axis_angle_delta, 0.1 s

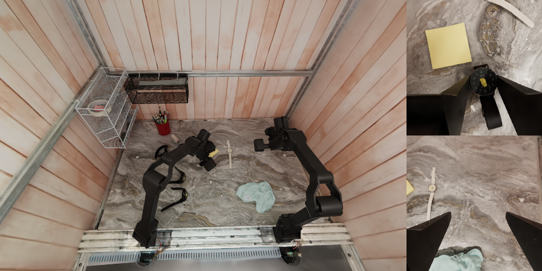R 378 -295 170, 43 1 -90, 1 -100 -1, 85. L 390 25 43, 19 -33 -92, -87 -49 0, 34. Camera -112 57 892, 63 -1 -78, -2 -100 0

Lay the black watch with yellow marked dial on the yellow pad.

right position: 0.0 0.0 0.0; rotation: -0.56 -0.21 -0.80 0.1; gripper: 8.5
left position: 5.5 -1.8 0.3; rotation: -0.03 0.00 1.00 5.0; gripper: 0.0
